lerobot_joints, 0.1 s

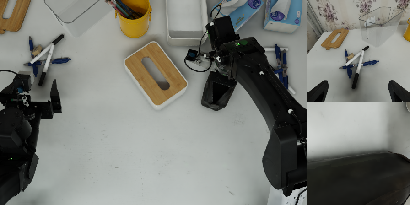R joints 15 127 99 -55 17 -55, 447 -229 46, 21 -25 -95, 91 -31 28, 20. L joints -2 85 22 42 -5 6, 383 304 107, 93 5 -37, 0 -99 -13, 89. Camera 153 6 868, 23 -2 -97, 0 -100 2
{"right_j1.pos": 15.4, "right_j2.pos": 126.6, "right_j3.pos": 98.6, "right_j4.pos": -55.0, "right_j5.pos": 17.2, "right_j6.pos": -55.3, "right_grip.pos": 23, "left_j1.pos": -1.9, "left_j2.pos": 85.1, "left_j3.pos": 21.6, "left_j4.pos": 41.9, "left_j5.pos": -4.7, "left_j6.pos": 5.9, "left_grip.pos": 100}

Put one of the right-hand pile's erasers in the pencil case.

{"right_j1.pos": 15.1, "right_j2.pos": 127.0, "right_j3.pos": 97.3, "right_j4.pos": -54.0, "right_j5.pos": 19.0, "right_j6.pos": -55.9, "right_grip.pos": 7, "left_j1.pos": -1.9, "left_j2.pos": 85.1, "left_j3.pos": 21.6, "left_j4.pos": 41.9, "left_j5.pos": -4.7, "left_j6.pos": 5.9, "left_grip.pos": 100}
